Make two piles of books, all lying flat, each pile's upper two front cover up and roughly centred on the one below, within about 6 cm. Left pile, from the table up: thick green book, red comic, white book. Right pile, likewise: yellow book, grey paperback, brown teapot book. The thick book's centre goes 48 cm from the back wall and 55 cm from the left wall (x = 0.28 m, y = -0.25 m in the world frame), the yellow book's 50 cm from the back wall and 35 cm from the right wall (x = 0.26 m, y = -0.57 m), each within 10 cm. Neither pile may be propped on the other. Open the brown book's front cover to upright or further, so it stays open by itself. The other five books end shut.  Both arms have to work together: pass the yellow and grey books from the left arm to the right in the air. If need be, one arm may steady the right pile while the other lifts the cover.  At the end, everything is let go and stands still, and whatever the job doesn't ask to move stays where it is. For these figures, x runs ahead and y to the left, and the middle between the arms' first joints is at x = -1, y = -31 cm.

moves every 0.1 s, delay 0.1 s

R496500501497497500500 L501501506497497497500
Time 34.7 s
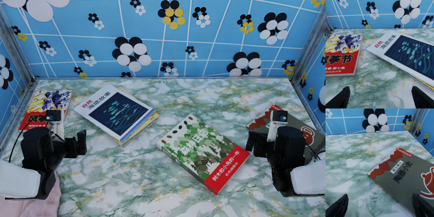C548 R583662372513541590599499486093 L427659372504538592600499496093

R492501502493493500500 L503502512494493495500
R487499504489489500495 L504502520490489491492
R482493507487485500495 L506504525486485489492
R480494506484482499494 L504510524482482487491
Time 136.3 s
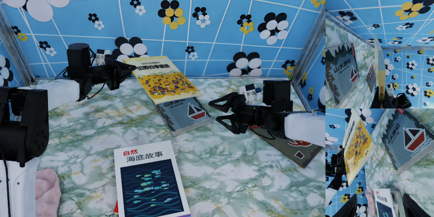C548 R541645379425540553540591487067 L475629418582518554520402502004

R511478497507504516500 L493477493507491497496
R513476495508505519500 L503485487506490495496
R514479493507506520495 L516501482503490494496
R513478494507506518495 L528507481503491492496
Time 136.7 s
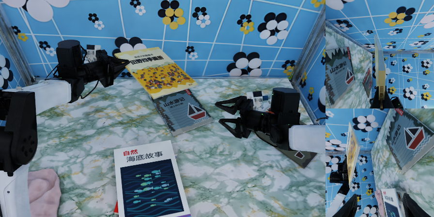C548 R545645377423529557524596483065 L473625413578515561518402502004

R511476497508505516500 L536509482504492491496
R508479498508503512500 L527504488504493492496
R509484498506503511500 L523501490505492492496
R509487496505503511500 L520498491506492492496
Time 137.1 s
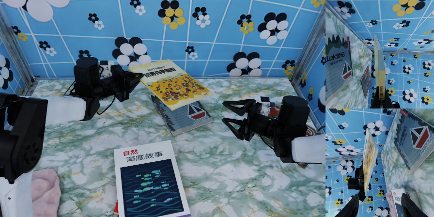C548 R547641377423517562510598485062 L486631406577514562513401506004

R510490495504503511500 L520500489506491492496
R510490495504503510500 L520501489506492492496
R507489496505502507500 L515496492506494493496
R506488496505502505500 L511494495507494493496
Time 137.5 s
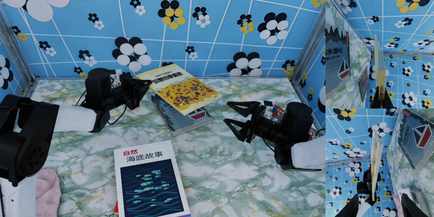C548 R549641376424511564500599484062 L492635403574512566509401507004

R506489495505502504500 L507495497506494494496
R506493495504502504500 L506499496505494494496
R506495495503502504500 L506501496504495495496
R506495496503502503500 L507502495504496495496
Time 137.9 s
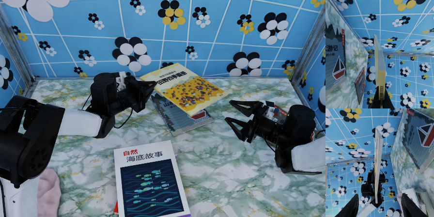C548 R550640376424506565495599485062 L495634401572508569506400505004

R506494496503502503500 L507502496504496495496
R506494496504502502500 L506503496504496495496
R506496495503502502500 L506505496503496496496
R505496496503501502500 L504506497503497496496
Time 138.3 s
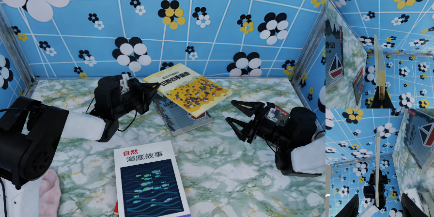C548 R550639376424504565492599485062 L497634399571506570504400505004

R505496496503501501500 L502506499503497497496
R504496497503501501500 L500505500503497497496
R504496497503501500500 L500506501503497498496
R503497497 L500506500503498498496
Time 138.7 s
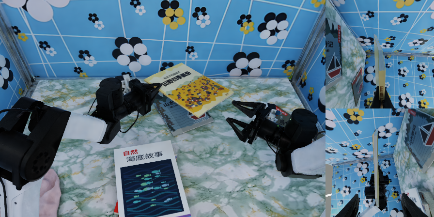C548 R551639375425502566491599486062 L498634399571505571503400504004

R502497498 L500507500502498498496
R500498499 L501507500502499498496
R500498499 L501505500
hold
